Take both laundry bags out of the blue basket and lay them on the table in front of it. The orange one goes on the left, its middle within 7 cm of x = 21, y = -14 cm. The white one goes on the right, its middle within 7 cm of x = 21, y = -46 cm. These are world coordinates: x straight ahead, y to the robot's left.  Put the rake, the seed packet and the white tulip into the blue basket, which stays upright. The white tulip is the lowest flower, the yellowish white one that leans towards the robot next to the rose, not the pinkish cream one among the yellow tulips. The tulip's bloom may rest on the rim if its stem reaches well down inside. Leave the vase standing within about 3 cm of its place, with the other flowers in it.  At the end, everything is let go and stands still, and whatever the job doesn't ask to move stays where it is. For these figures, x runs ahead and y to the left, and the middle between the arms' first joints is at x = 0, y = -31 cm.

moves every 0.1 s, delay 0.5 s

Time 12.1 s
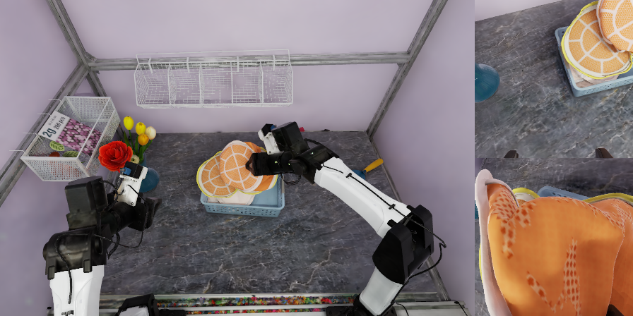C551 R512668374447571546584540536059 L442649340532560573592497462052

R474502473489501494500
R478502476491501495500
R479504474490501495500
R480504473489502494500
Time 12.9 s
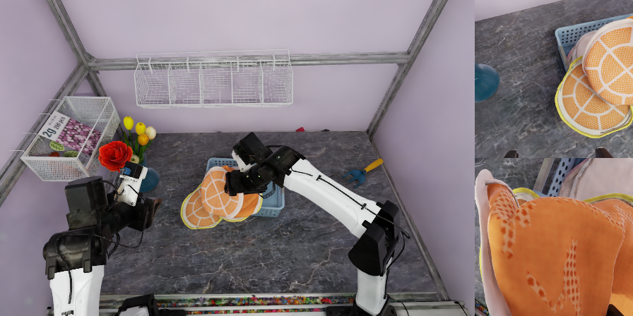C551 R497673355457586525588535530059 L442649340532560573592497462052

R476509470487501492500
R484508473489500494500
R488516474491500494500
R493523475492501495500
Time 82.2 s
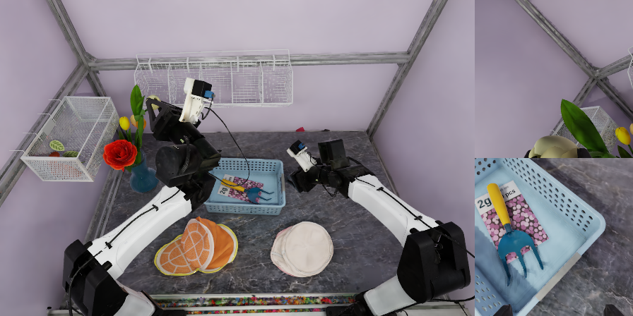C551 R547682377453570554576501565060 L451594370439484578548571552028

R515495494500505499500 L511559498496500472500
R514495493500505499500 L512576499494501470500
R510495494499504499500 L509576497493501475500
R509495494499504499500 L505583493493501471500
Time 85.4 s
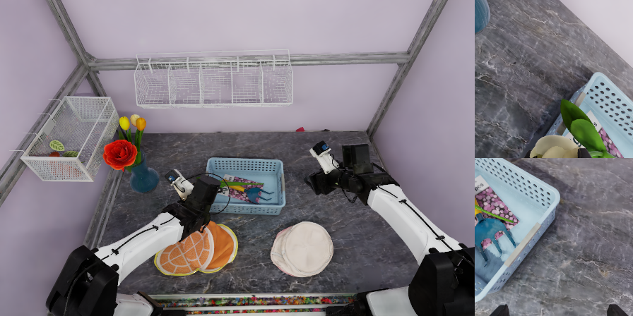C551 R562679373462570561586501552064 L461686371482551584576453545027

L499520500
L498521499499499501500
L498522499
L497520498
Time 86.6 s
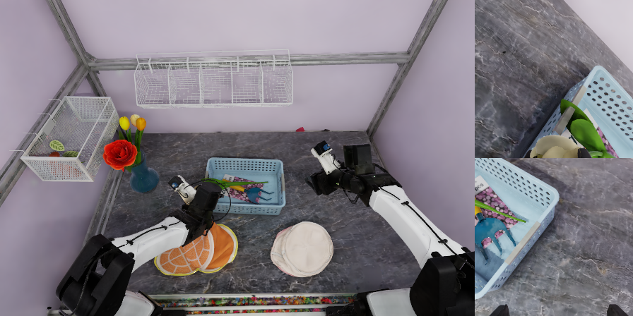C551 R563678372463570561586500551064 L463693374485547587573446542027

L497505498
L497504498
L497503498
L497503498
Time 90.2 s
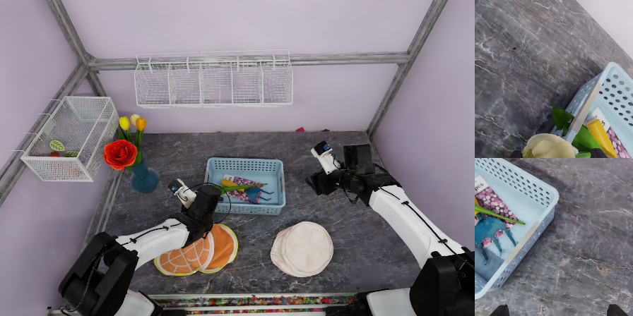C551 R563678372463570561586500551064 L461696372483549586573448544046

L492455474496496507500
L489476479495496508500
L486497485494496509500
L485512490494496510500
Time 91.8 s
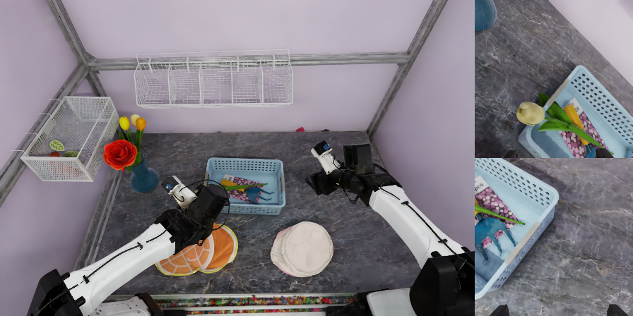C551 R563678372463570561586500551064 L465672358483549586573448544053

hold
hold
hold
hold
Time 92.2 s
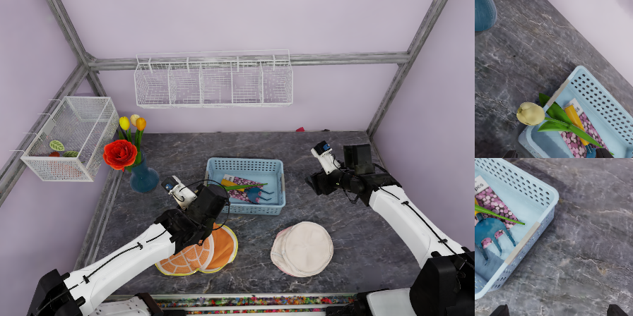C551 R563678372463570561586500551064 L465672358483548586573448544053

hold
hold
hold
hold
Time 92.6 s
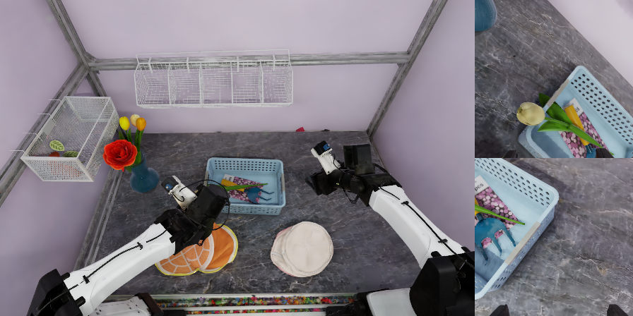C551 R563678372463570561586500551064 L465672358483548586573448544053

done
